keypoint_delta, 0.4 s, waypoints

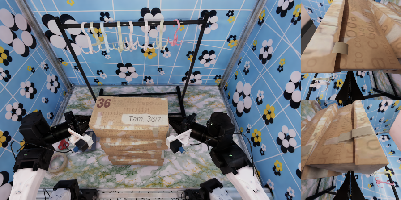R 71 519 329, -83 15 54, -1 -97 25, 0. L -225 521 340, 82 11 56, -2 99 -17, 0. Camera 879, -1 77 64, 100 1 0

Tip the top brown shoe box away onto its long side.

R490501498484496473484496473 L508499491517494473516494473
